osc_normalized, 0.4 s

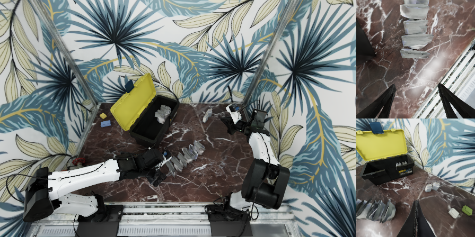R 401 -301 235, 69 62 -38, 67 -74 0, 0. L 159 29 135, 26 -35 -90, -78 -63 2, 82. Camera -118 -58 894, 62 -1 -78, -1 -100 0

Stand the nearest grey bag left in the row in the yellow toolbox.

[0.000, 0.000, 0.000, 0.000, 0.000, 0.000, 1.00, 0.007, -0.041, -0.062, -0.002, -0.002, -0.011, -0.77]
